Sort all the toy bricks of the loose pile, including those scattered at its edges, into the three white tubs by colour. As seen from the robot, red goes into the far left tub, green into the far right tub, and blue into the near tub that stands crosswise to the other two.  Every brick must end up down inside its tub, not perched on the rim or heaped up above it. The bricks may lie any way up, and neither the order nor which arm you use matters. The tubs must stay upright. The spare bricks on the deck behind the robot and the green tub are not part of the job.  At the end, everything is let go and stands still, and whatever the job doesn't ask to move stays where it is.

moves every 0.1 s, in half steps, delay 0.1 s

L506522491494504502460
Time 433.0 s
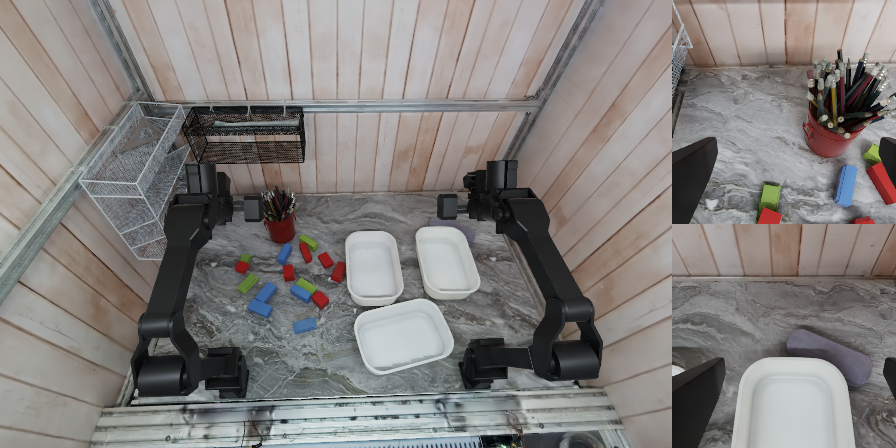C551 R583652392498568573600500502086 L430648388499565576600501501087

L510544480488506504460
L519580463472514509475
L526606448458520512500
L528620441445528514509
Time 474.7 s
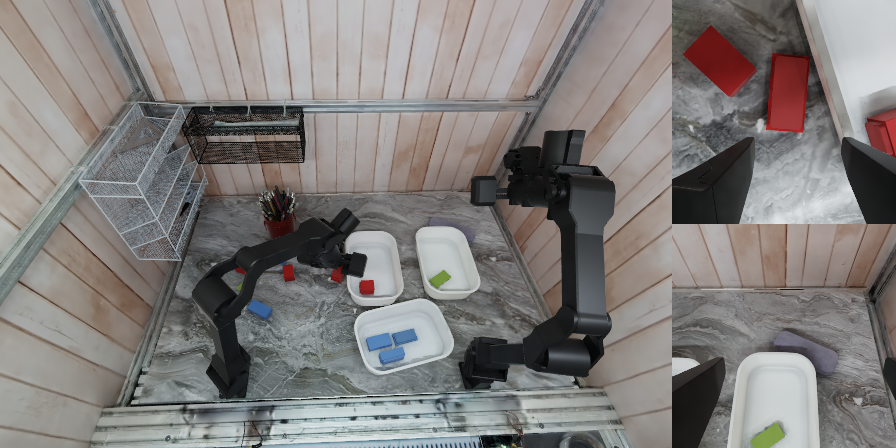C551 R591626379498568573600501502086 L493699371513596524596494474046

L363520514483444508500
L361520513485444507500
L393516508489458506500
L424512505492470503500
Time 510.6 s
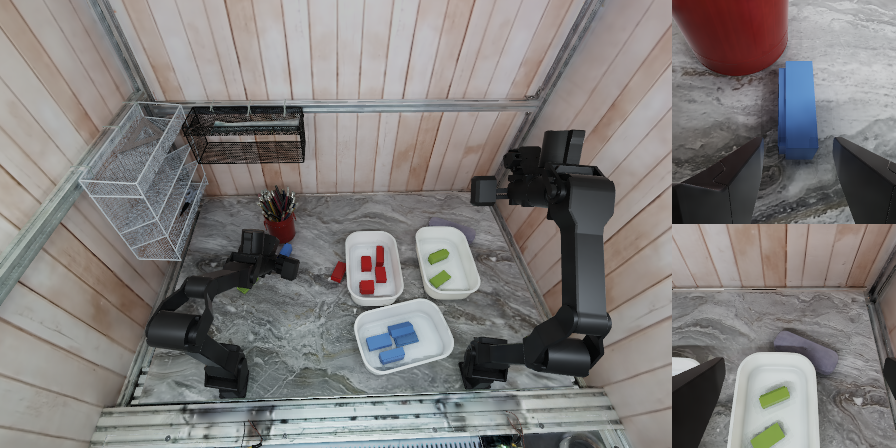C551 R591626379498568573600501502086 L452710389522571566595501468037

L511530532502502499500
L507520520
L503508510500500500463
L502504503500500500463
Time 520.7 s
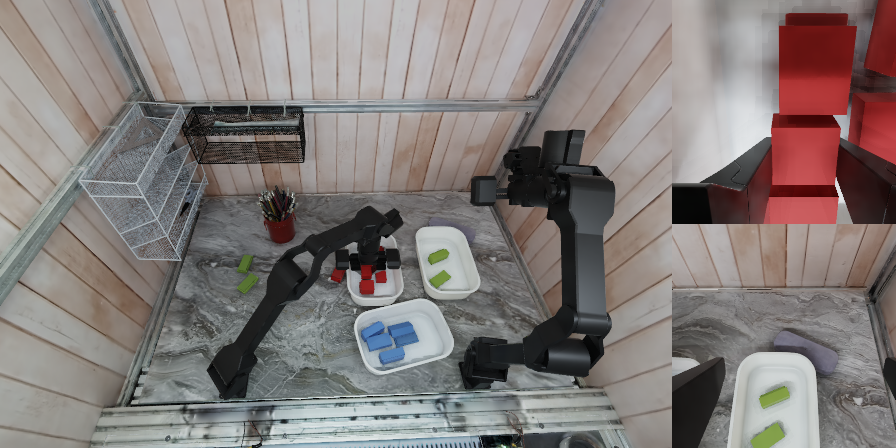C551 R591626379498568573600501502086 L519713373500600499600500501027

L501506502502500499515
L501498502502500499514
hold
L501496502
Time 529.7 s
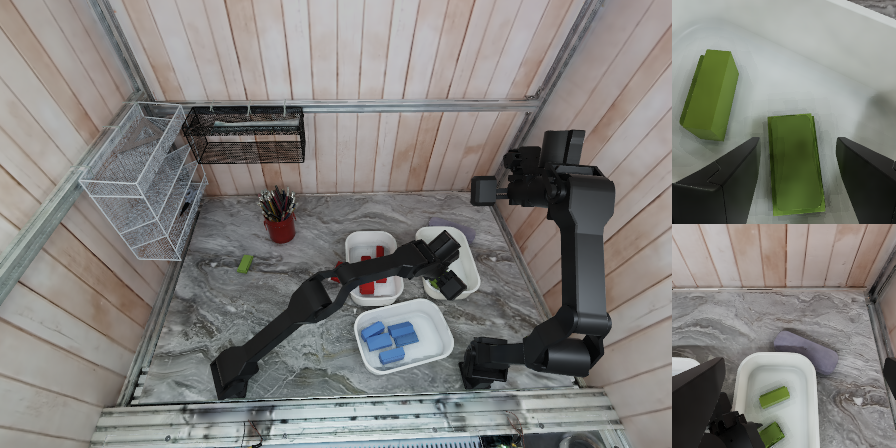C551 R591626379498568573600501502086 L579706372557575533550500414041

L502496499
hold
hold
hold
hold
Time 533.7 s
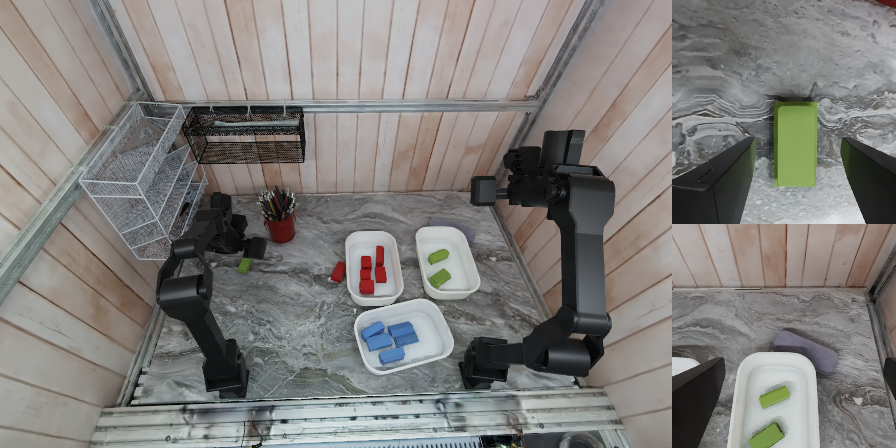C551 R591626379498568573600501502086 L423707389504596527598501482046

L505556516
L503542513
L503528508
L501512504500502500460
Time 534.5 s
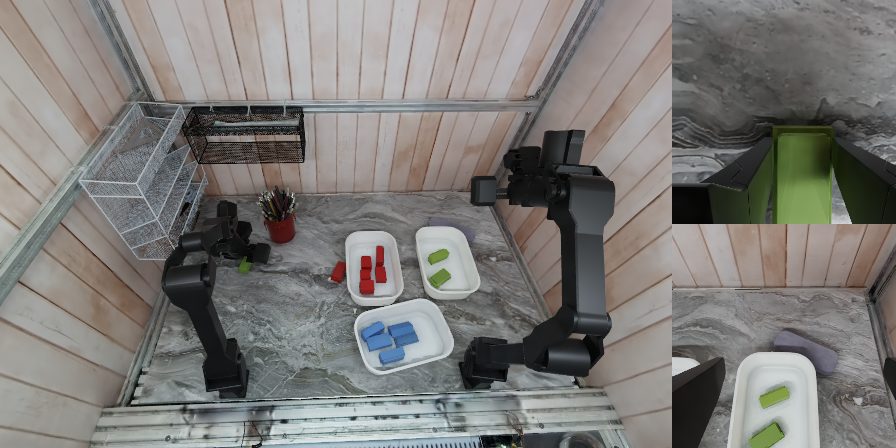C551 R591626379498568573600501502086 L423718392505596527598500482026

L500500500500500500475
hold
L506480488
L510458477500502500490
L546448448503512500490
L577454423504520502490
L601464411506528501490
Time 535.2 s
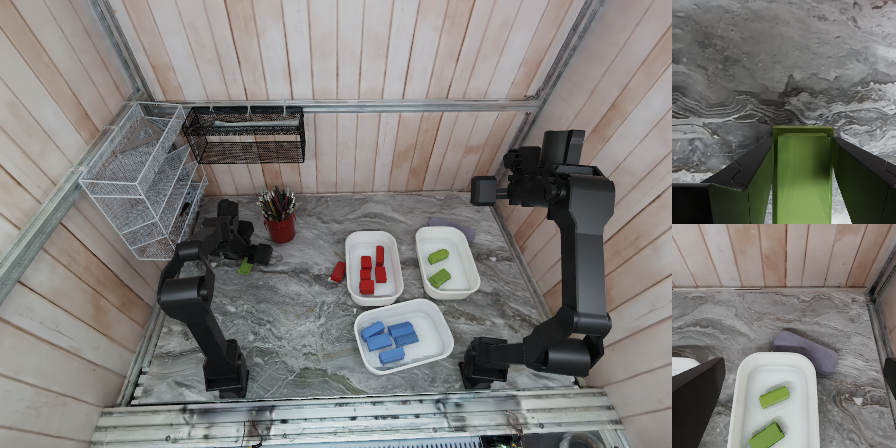C551 R591626379498568573600501502086 L429710385507596527597500476026

L603470411507532500490
L615472423510540500490
L624472435510544500490
L630470453510544497490
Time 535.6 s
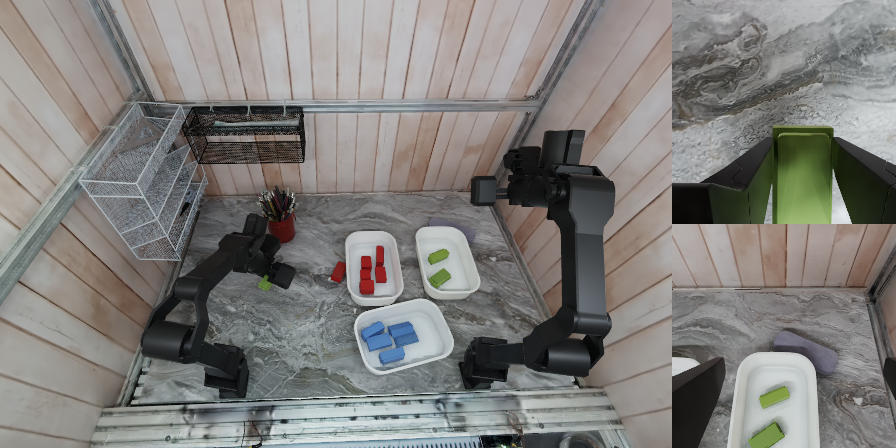C551 R591626379498568573600501502086 L452704369514594530588502453026

L635470465511544494490
L638468480512540493490
L640466489512536493490
L640464499511528492490
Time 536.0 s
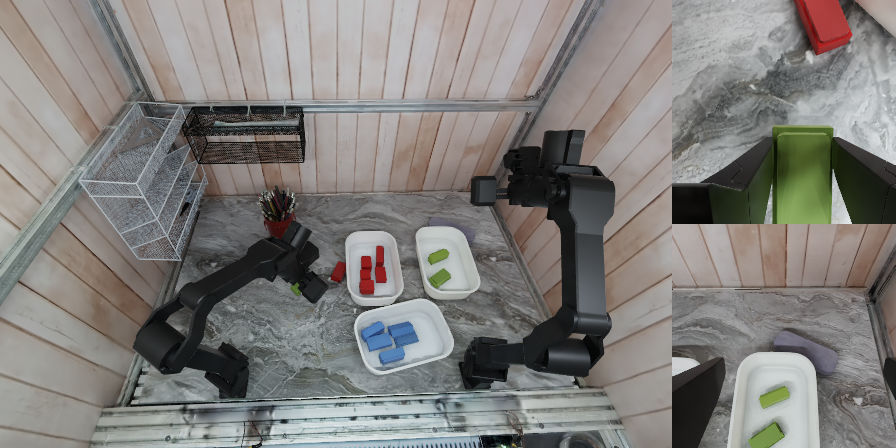C551 R591626379498568573600501502086 L479698363526591531571504429026

L642464505510524490490
L640466509509520488490
L640466512509516488490
L641466511509512488490
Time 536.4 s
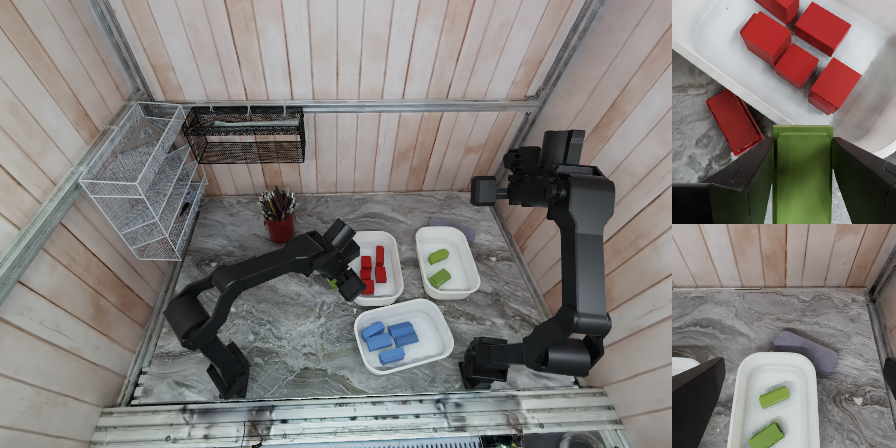C551 R591626379498568573600501502086 L507692364537587531558504419026

L640466509509510488490
L640462509507510487490
L638464510505508486490
L638466510505506486490
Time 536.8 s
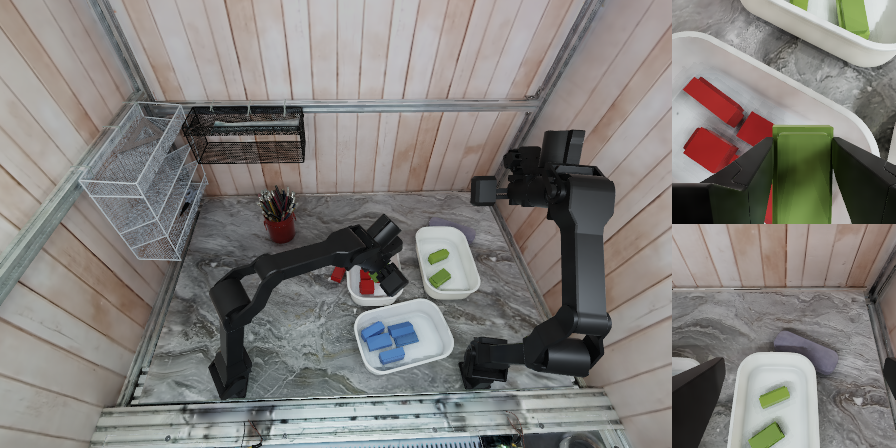C551 R591626379498568573600501502086 L536686365546582532552504415026

L638464510505504486490
L637468509505504486490
L634474508505504486490
L609524508504502489490
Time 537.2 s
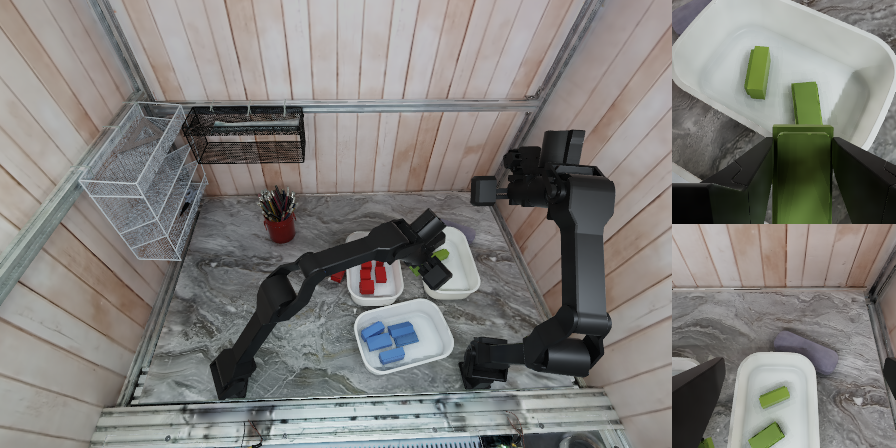C551 R591626379498568573600501502086 L564681367555577533550502413026

L586568507501500492490
L550600507
L528604504
L510576503
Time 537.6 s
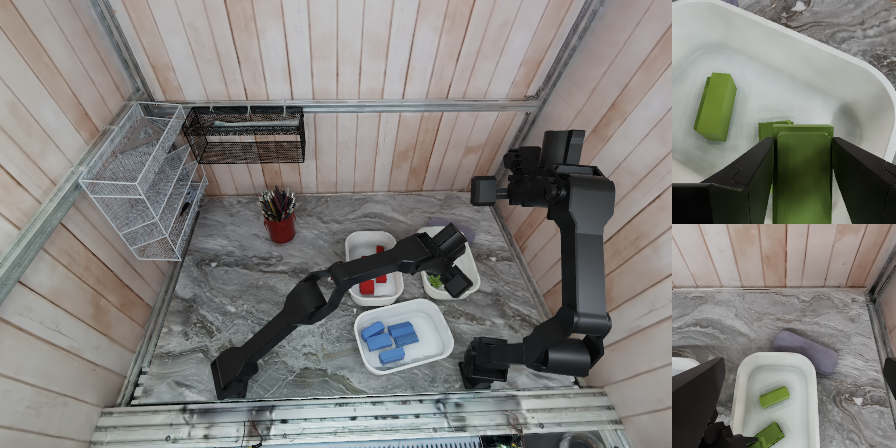C551 R591626379498568573600501502086 L578696368558575533549500413026

L504550502
L501518502500498500515
L502504499500498497515
L500500500502500499515
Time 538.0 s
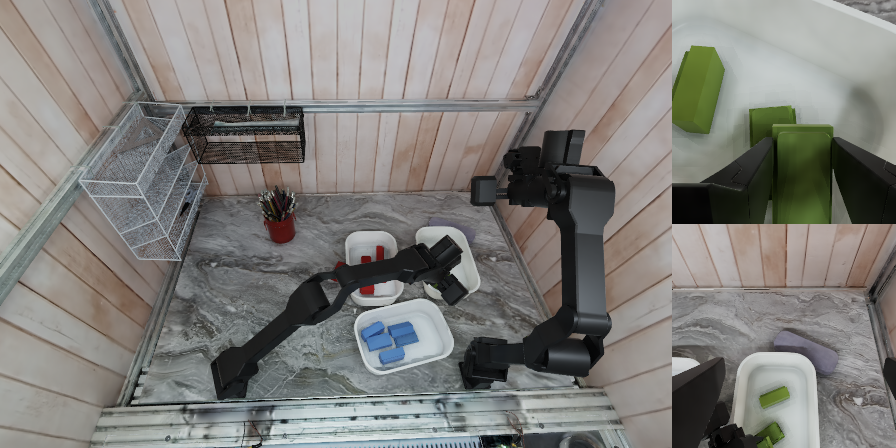C551 R591626379498568573600501502086 L579705368558575533550500413034

hold
hold
hold
hold
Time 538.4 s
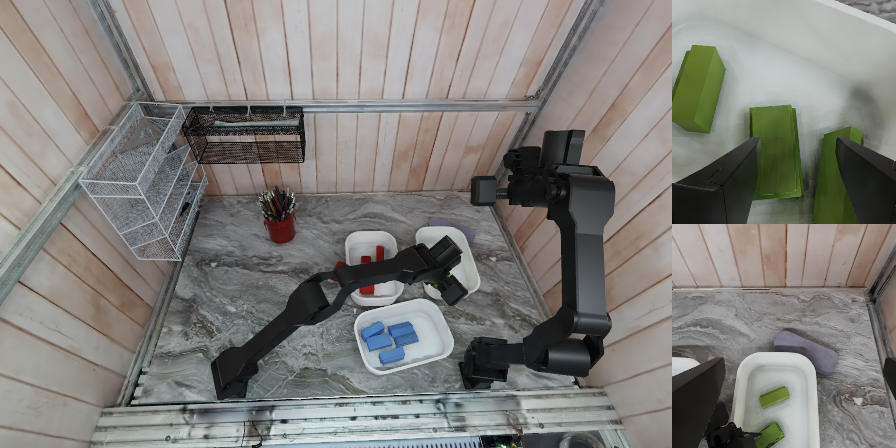C551 R591626379498568573600501502086 L579705368558574534550500413040

hold
hold
hold
hold
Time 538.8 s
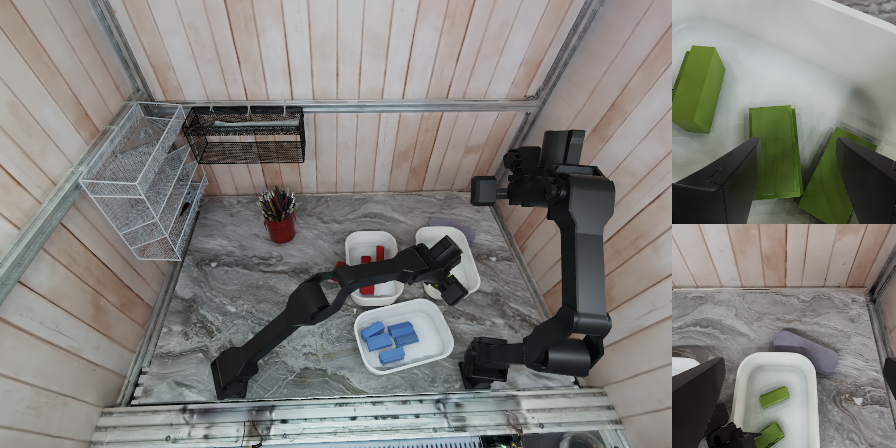C551 R591626379498568573600501502086 L579705368558574534550500413040

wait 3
L482484493
L466468485
L426456489503508510507
L392452494509520521507
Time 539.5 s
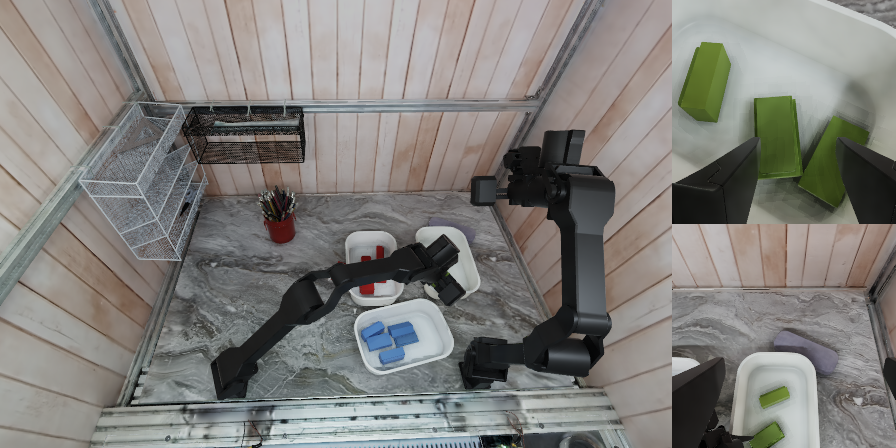C551 R591626379498568573600501502086 L574700366557575533549501413042

L369466507511532532532
L367478513512538536528
L366492519509544538516
L365494525506548538500
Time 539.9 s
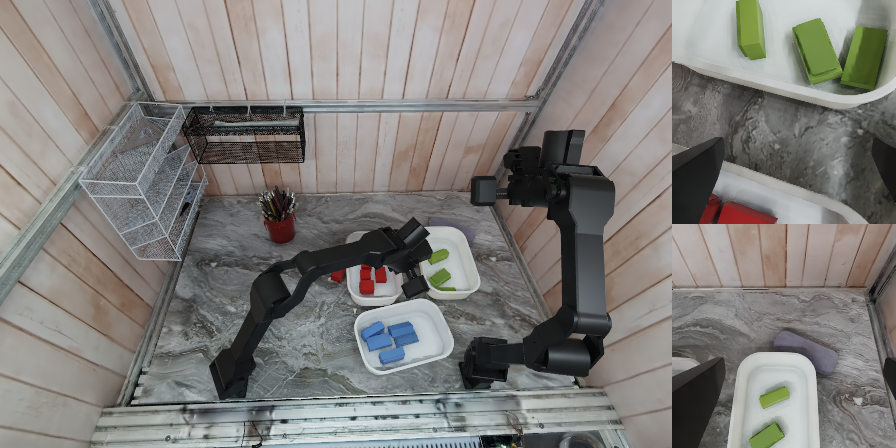C551 R591626379498568573600501502086 L549693368548584527527516405078

L367500526501550534500
L365502527499550531500
L366506529497546525500
L366510529495542519500
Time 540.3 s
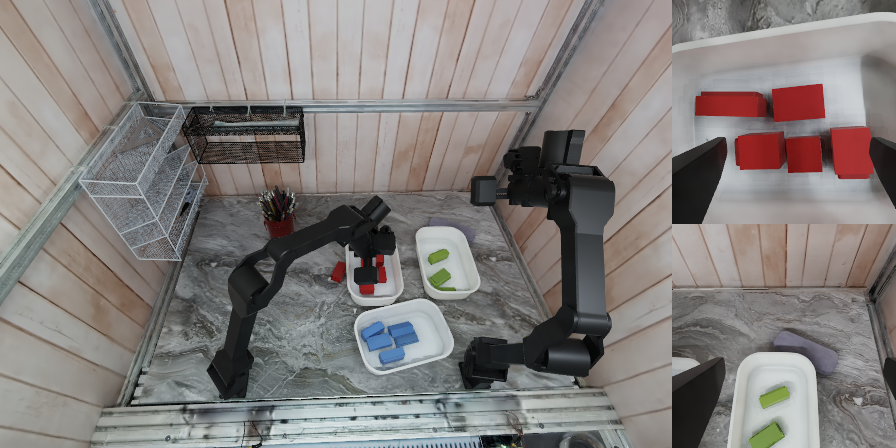C551 R591626379498568573600501502086 L522693374535593514490518402077

L375532527491532512500
L384546526492526506500
L427556516495516504500
L464552509497512502500
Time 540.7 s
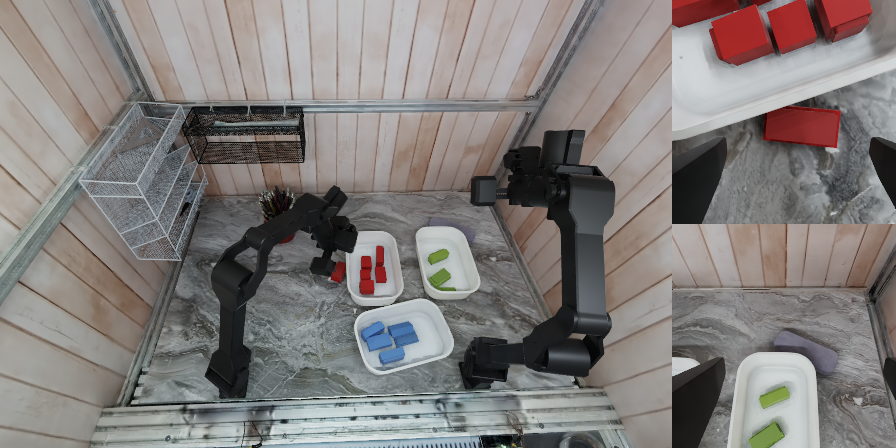C551 R591626379498568573600501502086 L498699380529596502468512406077

L491532502498506501500
L496510501
hold
hold
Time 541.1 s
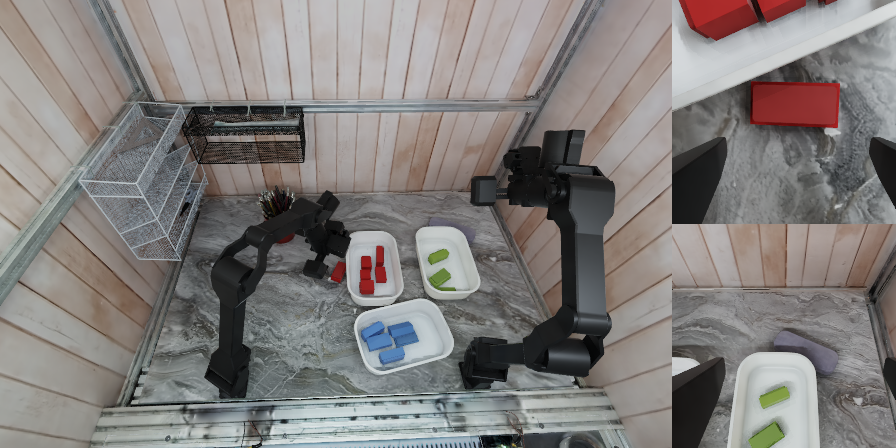C551 R591626379498568573600501502086 L495705380529596500465510407077

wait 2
L507514502
L513530500499498498500
L516546498
L519556498
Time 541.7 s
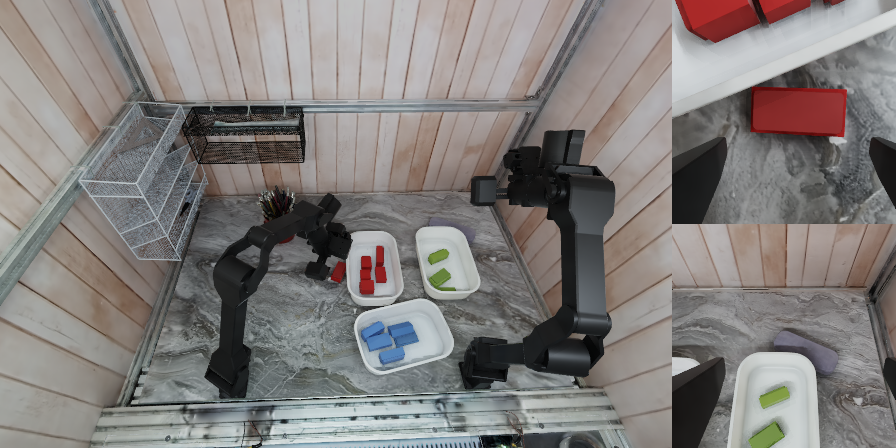C551 R591626379498568573600501502086 L497708380530596500465511407077

L514544499
L507528500500502500500
L503514500500502500460
L502508499500502500460
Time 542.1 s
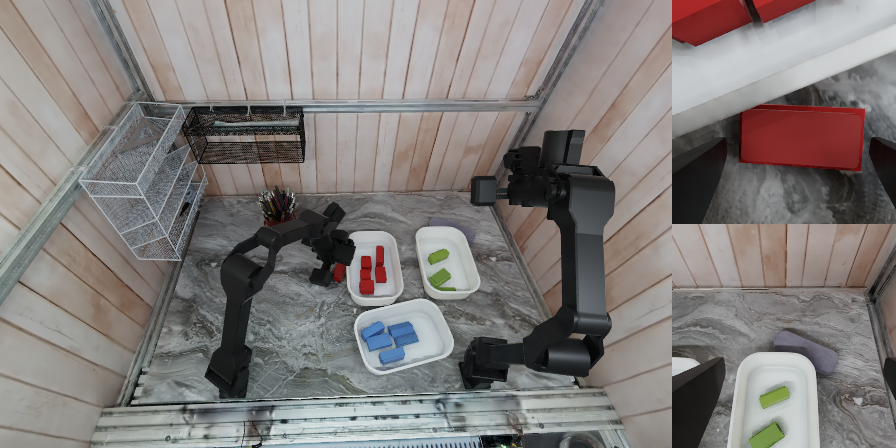C551 R591626379498568573600501502086 L499716380530595500465510407070

L502504499500500500460
L500502497500500500460
L500502500500500500460
L499502498498502501460
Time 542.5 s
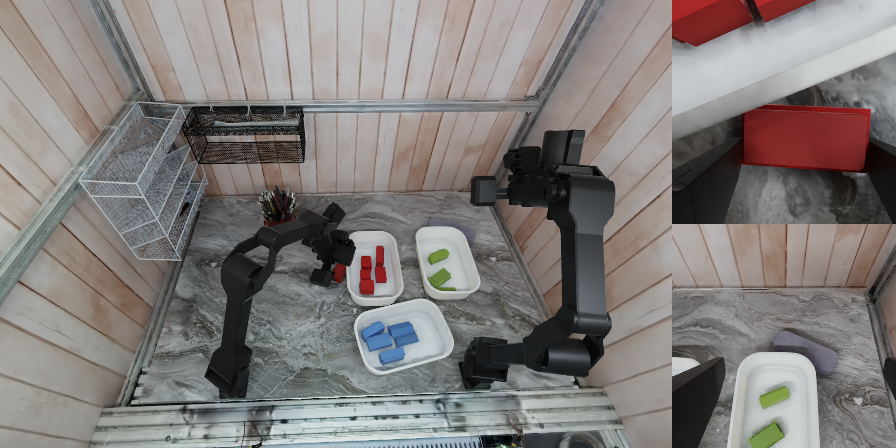C551 R591626379498568573600501502086 L500716380530595500465511407059

hold
hold
hold
hold
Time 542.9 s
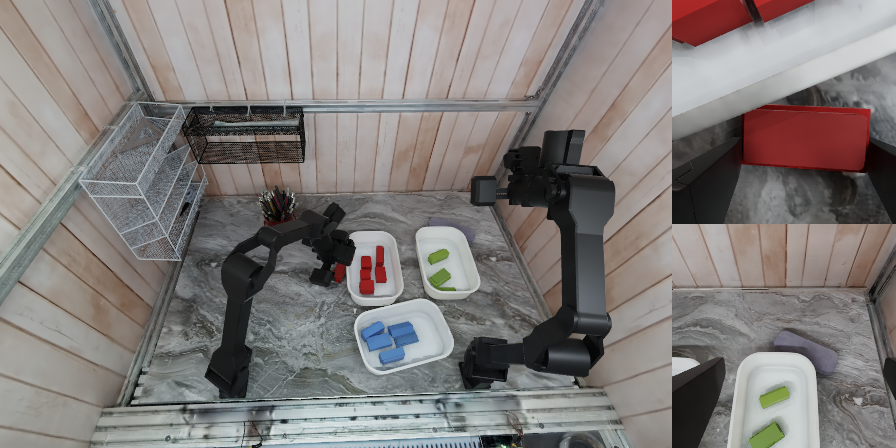C551 R591626379498568573600501502086 L500716380530595499465510407059

hold
L492478499500498500490
L486450498
L480404500501482502490
L476376498501468502490
L502386493501466502490
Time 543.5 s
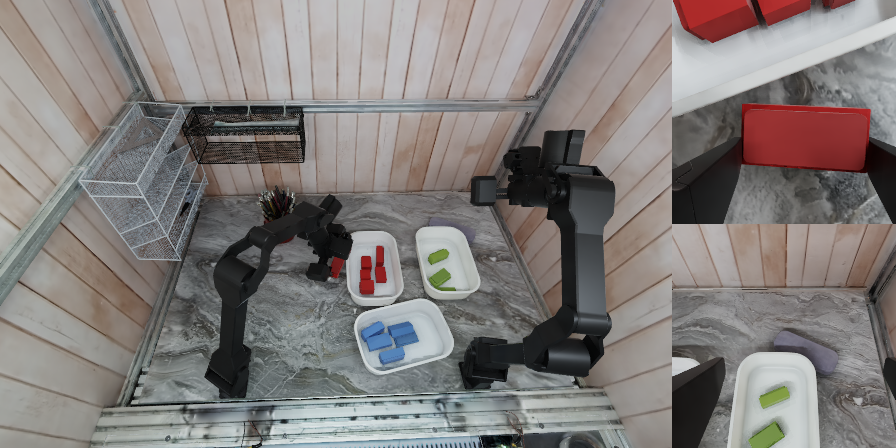C551 R591626379498568573600501502086 L496704380529596501471509405059

L529412488501474502490
L574468481500476500490
L603512477502476499490
L623542474500478497490
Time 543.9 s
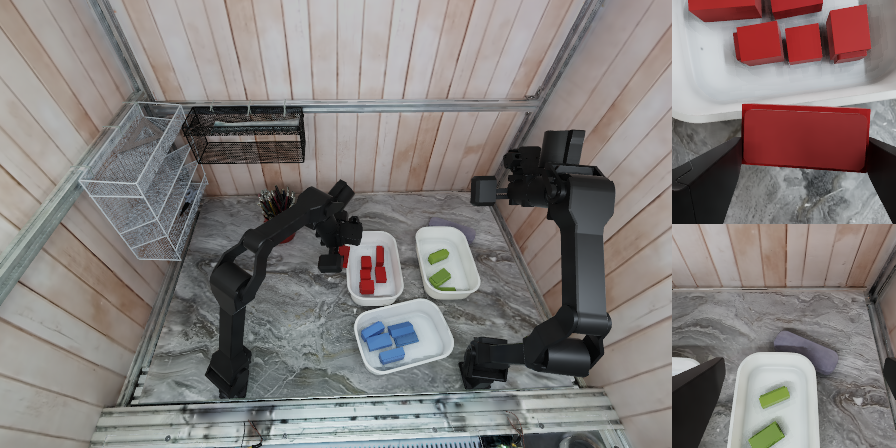C551 R591626379498568573600501502086 L505691377527596506490509401059

L626544474501478494490
L609550482502486496490
L593552487502496496490
L558544496
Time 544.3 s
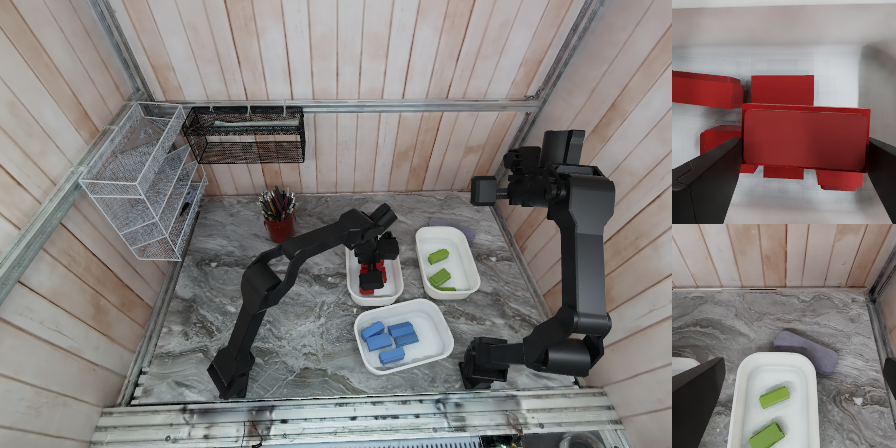C551 R591626379498568573600501502086 L528702372527596510502510400059

L530534503
L509516506502500499514
L504504502502500499514
L500500500500500500514
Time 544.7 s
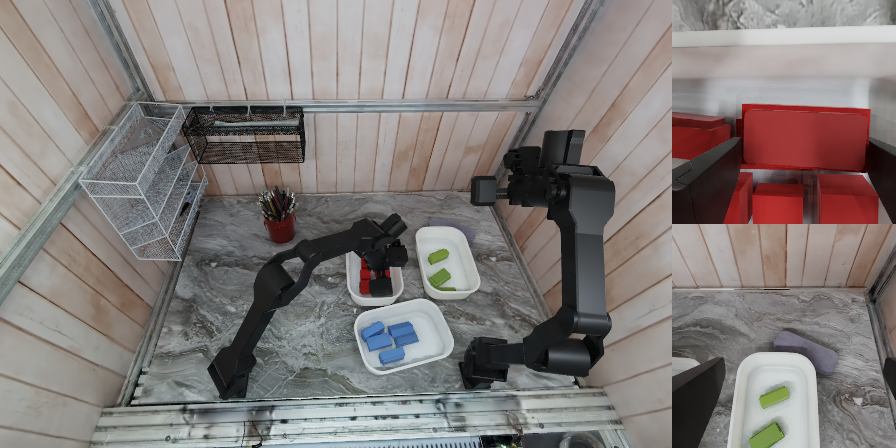C551 R591626379498568573600501502086 L533709372527596510502510401066

L501496502
L500494503
L501496502
L501496502
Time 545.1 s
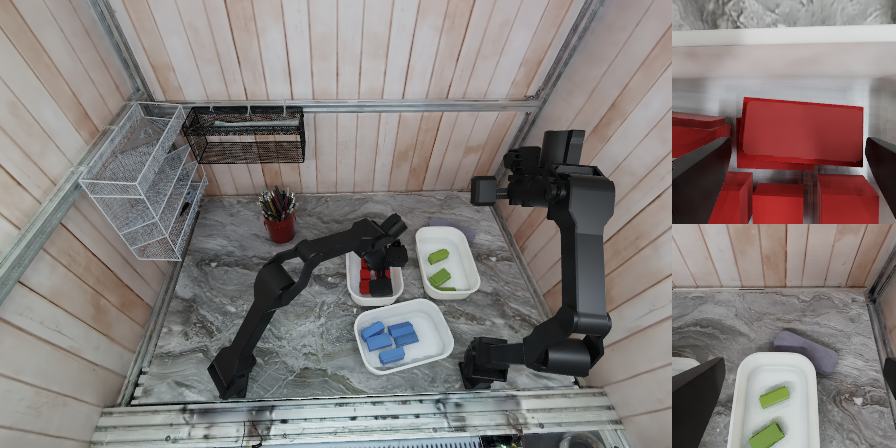C551 R591626379498568573600501502086 L533709372527596510502510401072

hold
L501496502
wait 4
L489470496
L480446487
L457408470502500499514
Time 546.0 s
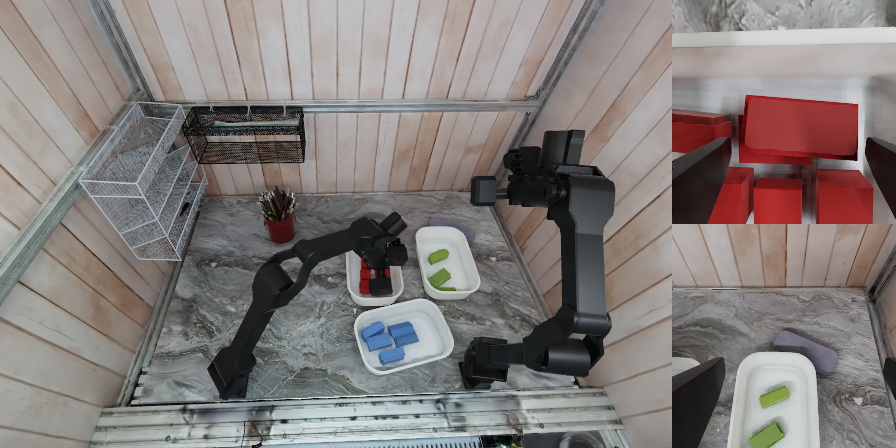C551 R591626379498568573600501502086 L532705371528596510502510401072

L440388455503500498514
L447406457502500499505
L460434468
L479472483
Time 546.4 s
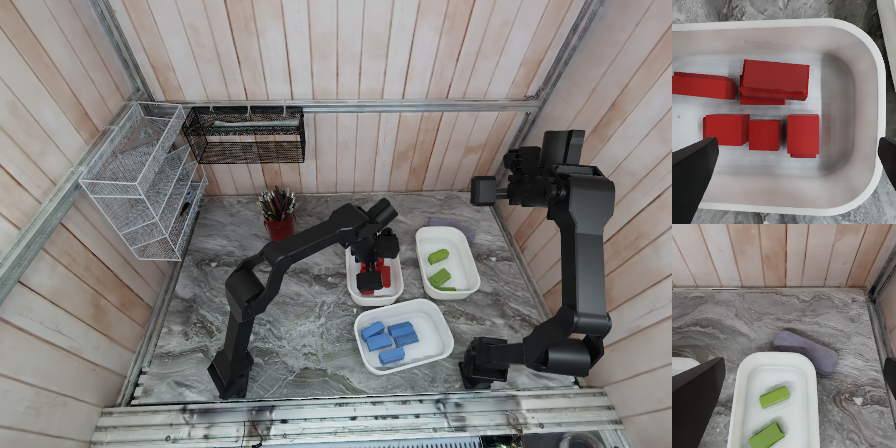C551 R591626379498568573600501502086 L523686364529595511502511401086

L494492495
L500504500
hold
hold
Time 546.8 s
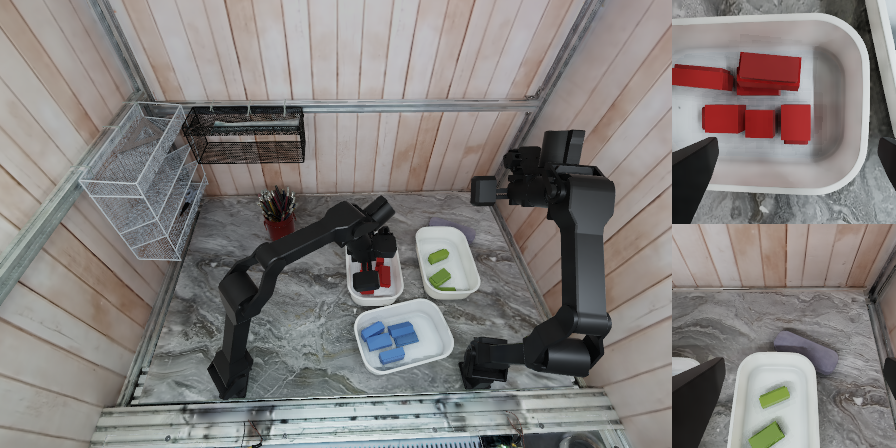C551 R591626379498568573600501502086 L521683363529595511502511401086

hold
hold
hold
hold
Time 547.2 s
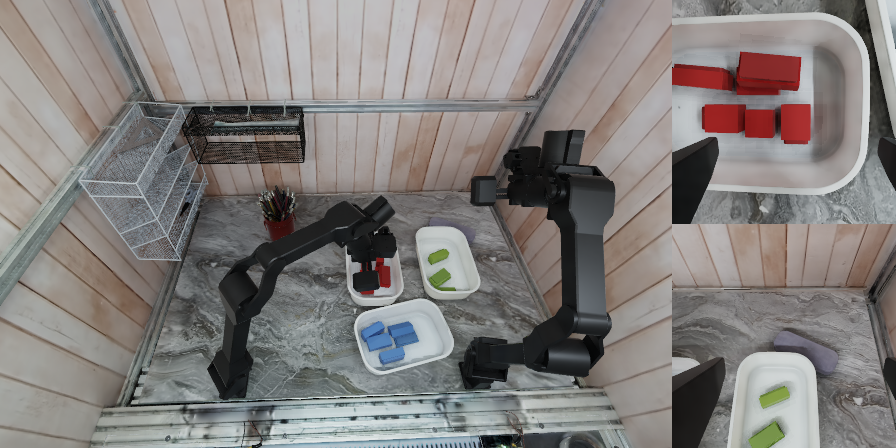C551 R591626379498568573600501502086 L521683363529595511502511401086

hold
hold
hold
hold
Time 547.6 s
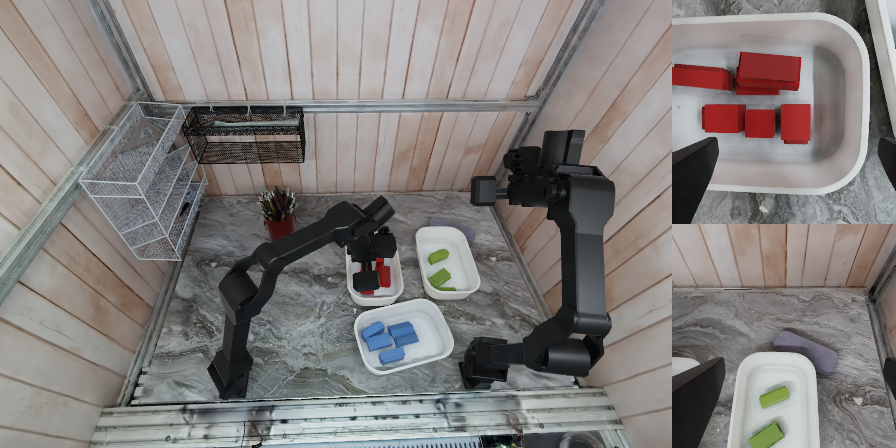C551 R591626379498568573600501502086 L521683363529595511502511401086

hold
hold
hold
hold
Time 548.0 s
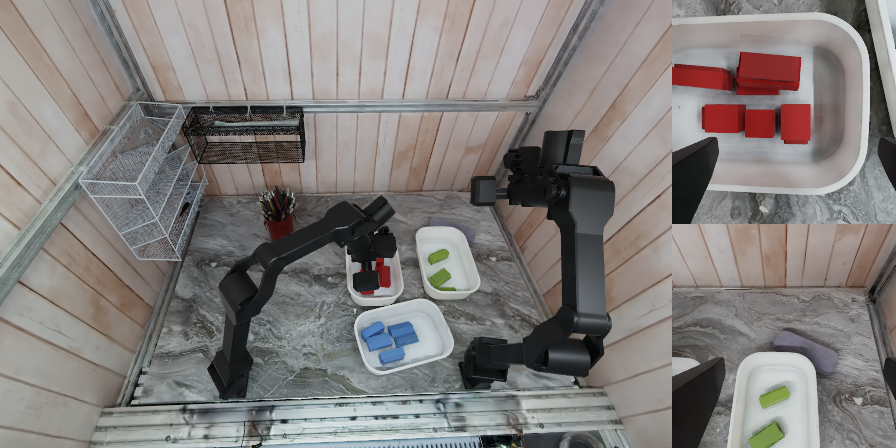C551 R591626379498568573600501502086 L521683363529595511502511401086

done
